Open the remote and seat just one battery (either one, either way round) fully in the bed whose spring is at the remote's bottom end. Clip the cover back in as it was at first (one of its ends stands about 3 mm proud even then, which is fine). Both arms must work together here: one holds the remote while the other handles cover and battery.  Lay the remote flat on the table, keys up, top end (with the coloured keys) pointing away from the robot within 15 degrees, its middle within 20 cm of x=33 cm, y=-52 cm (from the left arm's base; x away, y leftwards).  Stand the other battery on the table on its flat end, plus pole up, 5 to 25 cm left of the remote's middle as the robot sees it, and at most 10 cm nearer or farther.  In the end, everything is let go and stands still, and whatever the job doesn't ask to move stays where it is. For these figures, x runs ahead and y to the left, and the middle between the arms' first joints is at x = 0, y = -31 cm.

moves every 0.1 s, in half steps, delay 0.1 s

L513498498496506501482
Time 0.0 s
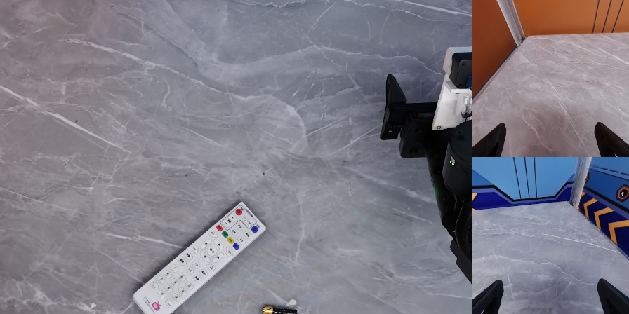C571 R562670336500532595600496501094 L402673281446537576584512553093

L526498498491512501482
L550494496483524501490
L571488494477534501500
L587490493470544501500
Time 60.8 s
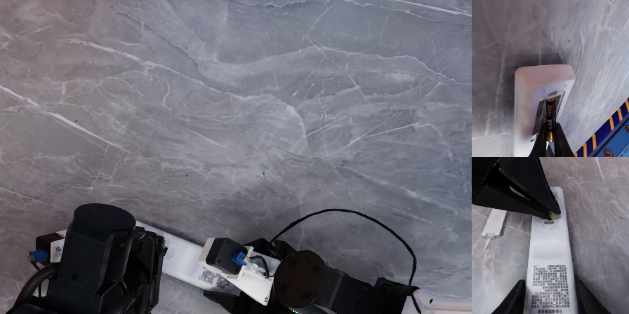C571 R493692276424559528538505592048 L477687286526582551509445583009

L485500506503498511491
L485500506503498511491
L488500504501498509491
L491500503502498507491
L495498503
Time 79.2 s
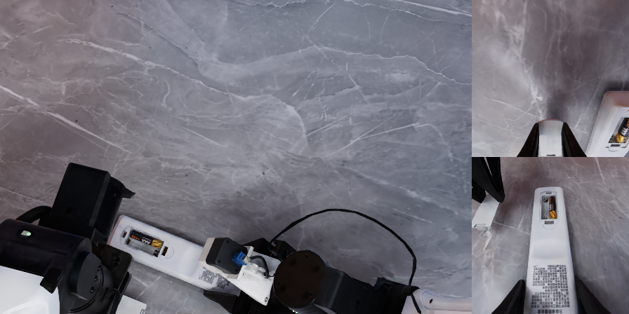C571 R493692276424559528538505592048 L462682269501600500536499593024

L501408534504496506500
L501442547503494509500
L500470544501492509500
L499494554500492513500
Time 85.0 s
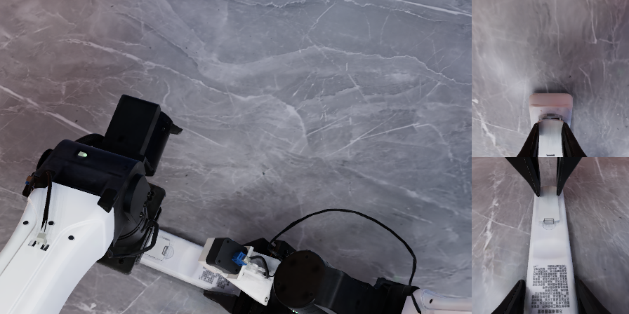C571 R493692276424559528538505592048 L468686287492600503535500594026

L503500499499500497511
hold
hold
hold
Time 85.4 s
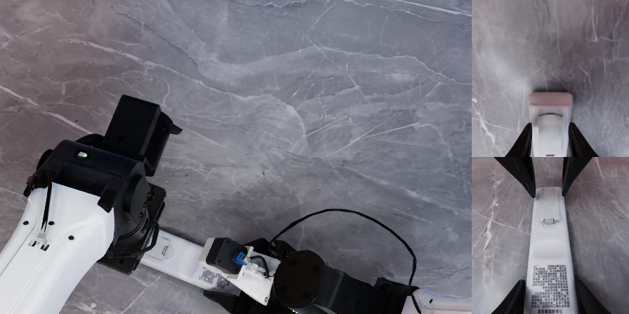C571 R493692276424559528538505592048 L468687287493600503535500594039

L500478500
L500458500
L503434499
L506416502
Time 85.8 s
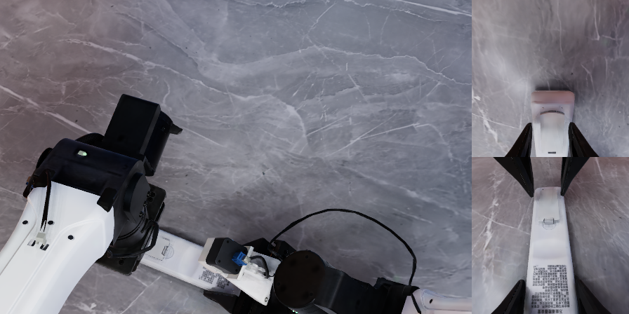C571 R493692276424559528538505592048 L468684287493600502535501594039

L517428493499500496500
L527444484498500493500
L533462477497500491500
L537468479499498489500
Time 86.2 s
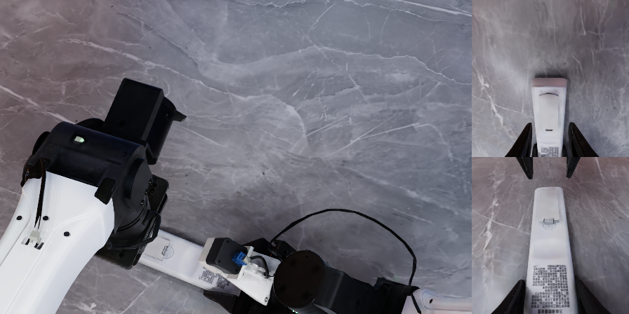C571 R493692276424559528538505592048 L471679286495600500537502593039

L525482489503496492500
L514496496504496495500
L504510499506496496469
L503516503506496496469
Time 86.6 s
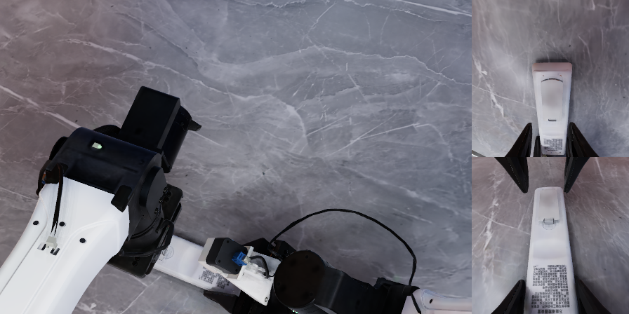C571 R493692276424559528538505592048 L474681284497600498537503593032

L502514507508496496483
L504502512508496496500
L505502510507496498500
L504504508507496498500
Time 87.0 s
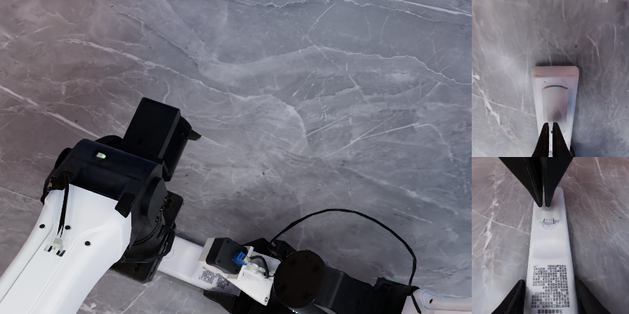C571 R493692276424559528538505592048 L474685284498600499537502593005

L503508505504496499500
L501506504
L502506507
L501510504
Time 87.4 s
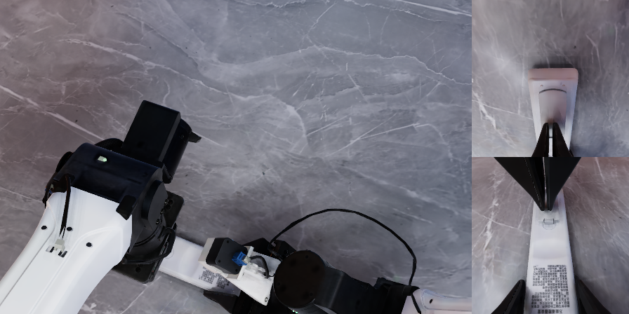C571 R493692276424559528538505592048 L474686284498600500537501593005

L499514502
L499508504
L499506504
L499504502
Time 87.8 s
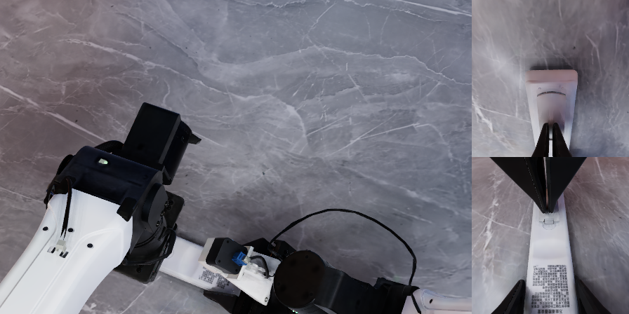C571 R493692276424559528538505592048 L474687284498600500537500593005

L499504502
L499504502
L499504502
hold
hold
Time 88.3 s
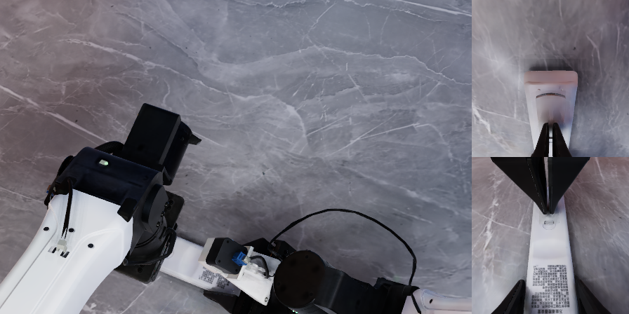C571 R493692276424559528538505592048 L474688284498600501536500593005

hold
hold
L500480500
L500460500
L498432499502502501500
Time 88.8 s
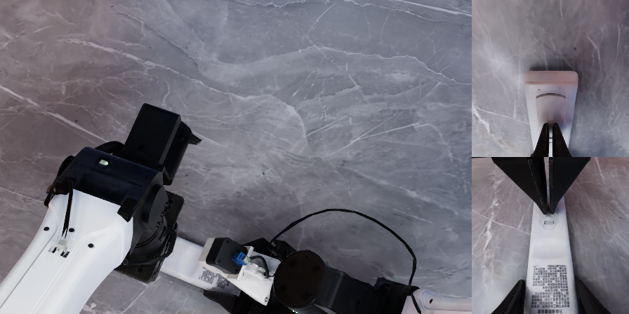C571 R493692276424559528538505592048 L474688284498600500535500594005

L496404499504504499500
L494404498504504499500
R500488500 L481402487515516501500
R500478500 L467402480525528502500
